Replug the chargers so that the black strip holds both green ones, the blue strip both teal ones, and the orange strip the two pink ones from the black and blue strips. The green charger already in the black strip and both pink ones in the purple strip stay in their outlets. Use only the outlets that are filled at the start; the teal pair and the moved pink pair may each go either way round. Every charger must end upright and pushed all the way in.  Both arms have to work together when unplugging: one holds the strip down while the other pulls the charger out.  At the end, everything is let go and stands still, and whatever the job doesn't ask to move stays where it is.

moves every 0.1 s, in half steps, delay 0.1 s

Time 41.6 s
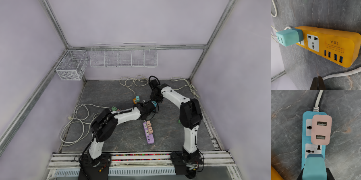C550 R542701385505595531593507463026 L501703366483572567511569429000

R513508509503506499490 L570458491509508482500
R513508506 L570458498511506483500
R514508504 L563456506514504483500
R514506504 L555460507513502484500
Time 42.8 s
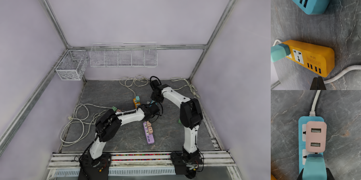C550 R544702387506594532592507461026 L510706362489577562508563423000

L541450515518500483500
L541450515518500483500
L536452514517500485500
L526458515515498488500
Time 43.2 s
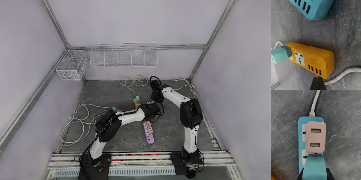C550 R544702387506594532592507461026 L514704362493576564510565424000

L511468512512496493500
L501478510508496498500
L497486505
L496490502
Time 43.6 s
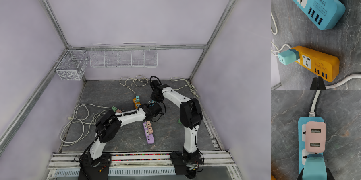C550 R544702387506594532592507461026 L515701364493573568513568428000

L498492499
L498494499
L499494497
L501494498
L498494499
L498496499
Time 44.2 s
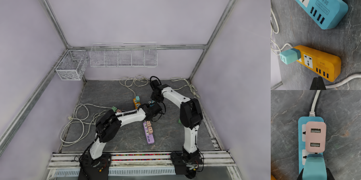C550 R544702387506594532592507461026 L515701364493573568513568428000

hold
hold
L498504499
L498504499
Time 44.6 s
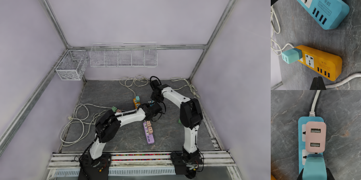C550 R544702387506594532592507461026 L515700364494573568513569428000

L498504499
hold
hold
R501502503496500495490
R504504505494502491490
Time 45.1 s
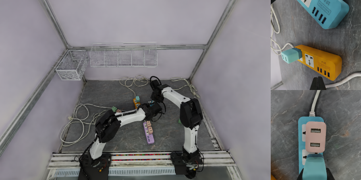C550 R544702387507594532592507461026 L515700364493573568513569428000

R503504507494502491490
R502504508497502493490
R502504504
R499504504499500497490
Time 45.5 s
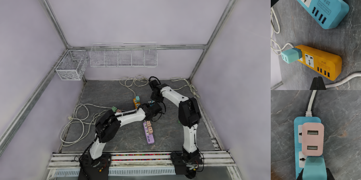C550 R545703387510595529592503460026 L515700364493573568513569428000

R499508504
R499512504497500498490
R499514504
R501516503
R501516503
R499516502
R500516500
R500514500
R502514501495500497490
R502514501
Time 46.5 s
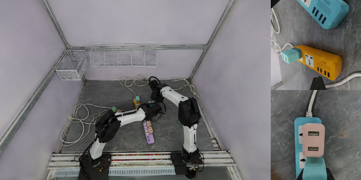C550 R545704387510595529592503460026 L515700364493573568513569428000

R502512501
hold
hold
R499502502504500501490
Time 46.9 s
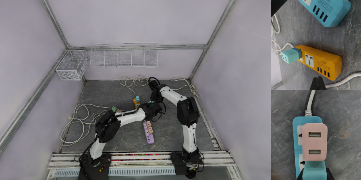C550 R545706387511596527592501460026 L515700364493573568513569428000

R498506503506500502490
R498510503506500502490
R498512503506500502490
R497518501
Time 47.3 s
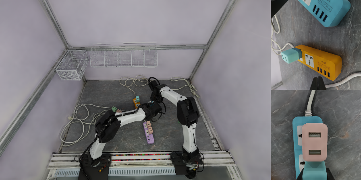C550 R545706387511595528592501460026 L515700364493573568513569428000

R498522499502500504490
R498520499
R497520498
R493526496498500503490
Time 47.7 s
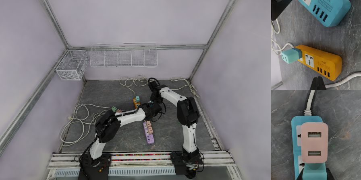C550 R545707387511595529592501460027 L515700364493573568513568428000

R493526496
R495526497
R495526497
R495526497
R495526497
R495526497
R495526497
R495526497
R495526497
R495526497
R495526497
R495526497
R495526497
R495526497
R497508501501496503490
R499490504505492503490
R499488504505492503490
R497484505507492504490
R495484504507494504522
R495484504506496506522
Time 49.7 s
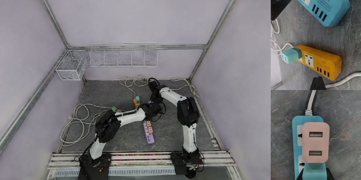C550 R545707387511595529592501462028 L515700364493573568513568428000

R495476504506496506519
R495466504506496506500
R496454502504496505500 L503498499
R496444499504498505500 L504496498
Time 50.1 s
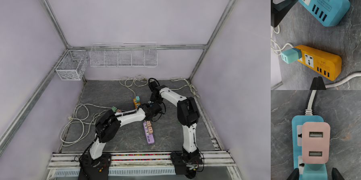C550 R545708387511595529593500462047 L515700364493573568513568428000

R497428501504498505500 L526496508
R497416501504498505500 L551496517
R500404507504498505500 L572504533
R506398513504498505500 L577518539
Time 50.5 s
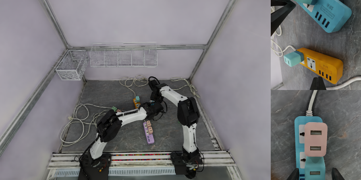C550 R544701388511595528593500462047 L522698367495572569514569429000

R509400515503498507500 L566530538
R516444520 L556532539497498505500
R517490521494498501500 L549528535
R516522520492498502500 L540524531
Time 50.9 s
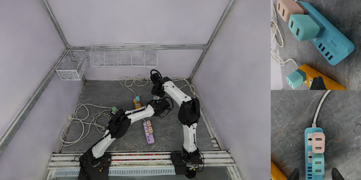C550 R546690393510594532592503461047 L533702374495572569514569429000

R510526521493496503500 L531520525
R506508520499496504500 L522520517496500507500
R498486521504496505500 L511518509496500507500
R496484521506496506500 L507520507496500507500
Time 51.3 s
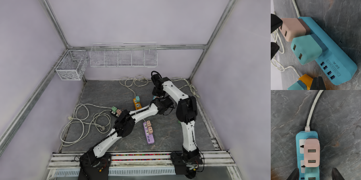C550 R549697395512596527592499460047 L539703378496572570514569429000

R495488518506496506500 L506520506496500507500
R496498514504496505500 L510520507
R497500515506496506500 L509522508
R496502517506496506500 L507522507497500505500
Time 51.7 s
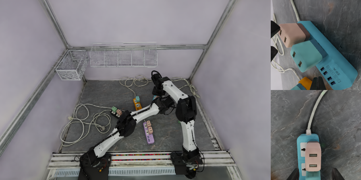C550 R549697396512595527592500461047 L541705379495572569514569429000

R497506515503498507500 L509520508
R498506511501498506500 L504518505
R497504508 L499516502
R494494506504496505500 L496516499497500505500
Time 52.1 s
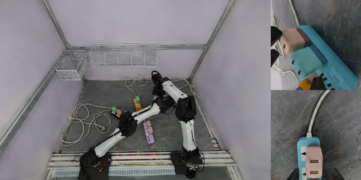C550 R550700397512596527592500461047 L543705380496572569514569429000

R494488506504496505500 L496514499
R495488504504496505500 L496514499
R496488502504496505500 L496514499
R496488502504498505500 L497514501
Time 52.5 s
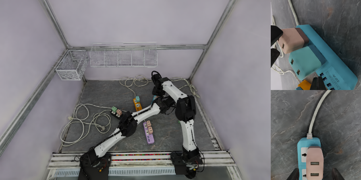C550 R549700398511595528592501462047 L542706380495572569513569429000

R497488501 L497512501
R499484502 L499508502
R499484502
R502484501 L501494503
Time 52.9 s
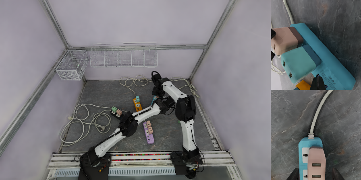C550 R549701398509596528592502462047 L542708379494573568512568428000

R502484501 L501492503
R502484501 L501494503
R500490500 L501494503
L501494503
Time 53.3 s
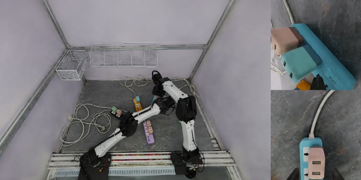C550 R549698398509595529592503462047 L542708380494573568512568428000

hold
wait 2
R502512501 L498506503501498498500
R501520503 L496514507502498494500
R502534504 L495524508503496492500
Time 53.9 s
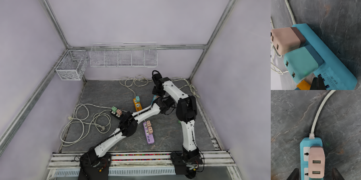C550 R549699398509595529592503462047 L542708380494573568513569428000

R501540506 L493524510504496491500
R503538507 L504492512507496486500
R502532508 L502500508503498488500
R499526509 L499506504500498493500
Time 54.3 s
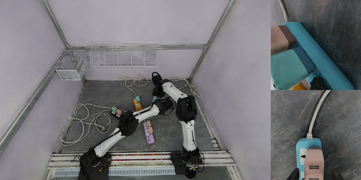C550 R549703398509595529592503462047 L541713381494571570514570430000

R498524506 L497512501496500495500
R498524506 L497516498495500497500
R501524503 L493522496494500498500
R499522502 L493526493493500500500
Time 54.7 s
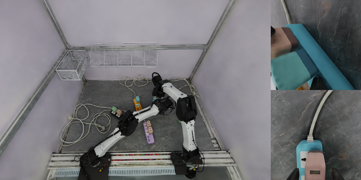C550 R549704399509595531592504462047 L541713382495571570516570430000

R500522500 L491528492492500502500
R500520500 L489528491492500502500
R500520500 L491528492492500502500
R500520500 L491528492492500502500
R500520500 L489528491492500502500
R501520498 L489528491492500502500
R501520498 L491528492492500502500
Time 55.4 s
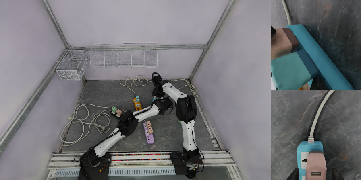C550 R549704399508595531592504462047 L542713382496571570516570431000

R501518498 L491526492491500503500
R501512498 L491526492491500503500
R501504498 L491526492491500503500
L491526492491500503500
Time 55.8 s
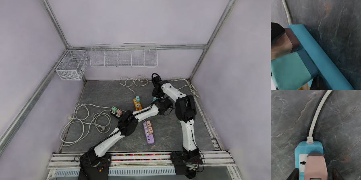C550 R549707399509595529592503462047 L542713382496571571516570431000

L491526492491500503500
L491526492491500503500
L491526492491500503500
L491524492491500503500
L491526492491500503500
L491526492491500503500
R500498500500500500460 L491526492491500503500
R500498500500500500460 L491526492491500503500
R500498500500500500474 L491526492491500503500
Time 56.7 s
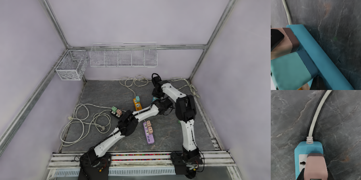C550 R549707399509595529592503462026 L542713382496571571516570431000

R500498500500500500475 L491526492491500503500
R500498500500500500475 L491526492491500503500
R500494500 L491526492491500503500
R500488500 L491526492491500503500
R500482500 L491526492491500503500
R498474499 L491526492491500503500
R499470497 L491526492491500503500
R501466498 L491526492491500503500
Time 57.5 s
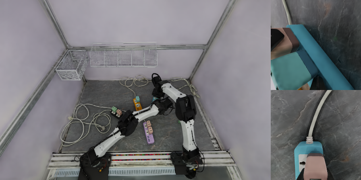C550 R549707399509595529592503462026 L542713382496571571516570431000

R498466499 L491526492491500503500
R498468499 L491526492491500503500
R497470501 L491526492491500503500
R497472501 L489528491492500504500
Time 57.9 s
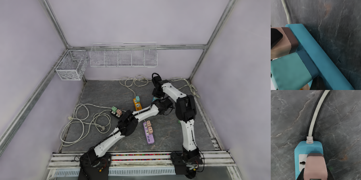C550 R550706399509595529592503462026 L542713382496571570517570431000

R497472501 L491526492492500504500
R497472501 L491526492492500504500
R497474501 L490528493492500504500
R497480501 L490528493492500504500
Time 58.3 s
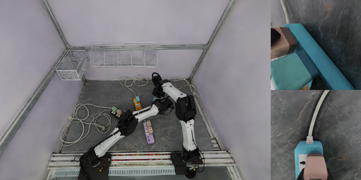C550 R550704399509595528592502462026 L542712382497571571517570431000

R499486502 L488530492492500504500
R499488502 L488532492491500506500
R500490500 L490532493491500506500
R499492502 L490532493491500506500
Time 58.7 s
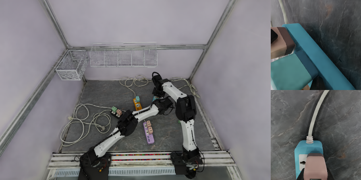C550 R550703399509596528592502462026 L542712382497571571517570431000

R499492502 L490532493491500506500
R500492500 L490532493491500506500
R502494501 L490532493491500506500
R502494501 L490532493491500506500
R500494500 L490532493491500506500
R500494500 L491532492491500506500
R499494502 L490530493491500506500
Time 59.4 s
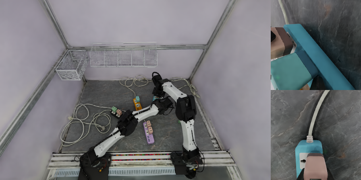C550 R550702398509596528592502462026 L542713382497572569517569429000

R499500504 L489524495496498507500
R498510506 L491524496496498507500
R499514504 L492524495496498507500
R499514504 L491522496497500505500
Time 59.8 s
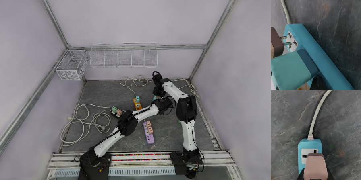C550 R550701398509595529592503462026 L542713382497572569517568429000

R499514504 L492522495497500505500
R499514504 L492524495497500505500
R501514503 L492524495497500505500
R500514500 L492524495497500505500
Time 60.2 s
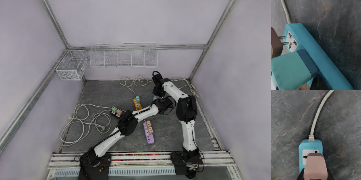C550 R550701399508595530592504462026 L542713382497572569517568429000

R501514498 L492524495497500505500
R502514497 L492524495497500505500
R502514497 L492522495497500505500
R501502496 L495516497
R502490494 L498510499497500501500
R503478495 L501486498501500498500
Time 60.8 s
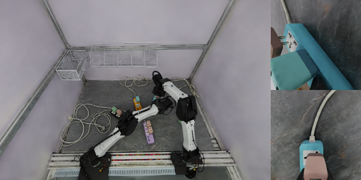C550 R550701399509595530592504462026 L542713382497572569517568429000

R502464497 L504462498507500497500
R501464498 L504450493507500497500
R503470495 L505438489507500497500
R504480491 L504430483505500496500
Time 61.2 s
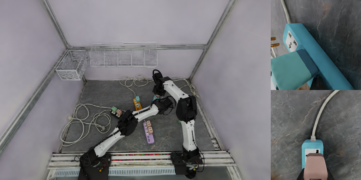C550 R549697400508595531592504462026 L541713382497572569517568429000

R503484492 L506420480505500496500
R494458491498490496490 L501414477507496497500
R485432490499482497490 L495404475509494497500
R485438490499482497490 L500404486513494494500
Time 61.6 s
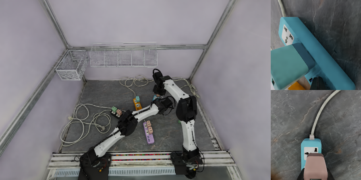C550 R549692400508595531593504464026 L538713379491575565516566426000

R465444477497476498490 L485390478517492492500
R446456462493470496490 L465378470520488494500
R435456460493468496490 L454370468523486494500
R423470457494466498490 L452362471527484492500
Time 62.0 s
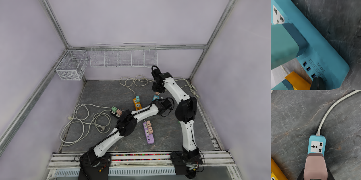C550 R542683397505594533597503476026 L530713373484577561515563424000

R422490456494468498490 L453358476532484488500
R423506454492470497490 L448362478533486486500
R420516454494472498490 L444370475535486487500
R419524456494472498490 L445376478536488485500
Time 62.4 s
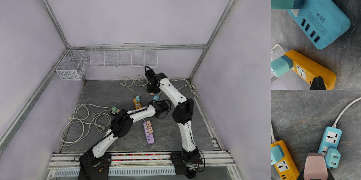C550 R530682392502594533600501491026 L518707366476576560517564425000

R420532457496472499490 L451382480536488485500
R419536463497472501490 L451392480536488485500
R419540466499472502490 L450400481538488486500
R421538472501472503490 L447408479537488488500
